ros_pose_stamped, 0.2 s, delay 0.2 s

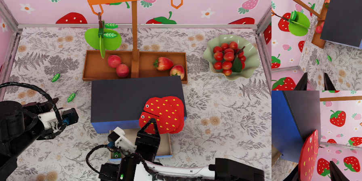R 211 -47 172, 94 -25 -25, 24 -7 97, 47. L 244 225 262, 77 -28 -57, -64 -29 -71, 30. Camera 5 -6 867, 43 1 -90, 0 -100 -1
right_pose: {position: {x: 0.2108, y: -0.0473, z: 0.1716}, orientation: {x: 0.627, y: 0.479, z: 0.376, w: 0.485}}
right_gripper: {position: 0.0470}
left_pose: {position: {x: 0.2436, y: 0.2254, z: 0.2623}, orientation: {x: -0.677, y: 0.573, z: -0.433, w: 0.160}}
left_gripper: {position: 0.0298}

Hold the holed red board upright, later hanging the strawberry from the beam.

right_pose: {position: {x: 0.2117, y: -0.0469, z: 0.1726}, orientation: {x: 0.625, y: 0.480, z: 0.379, w: 0.485}}
right_gripper: {position: 0.0000}
left_gripper: {position: 0.0296}
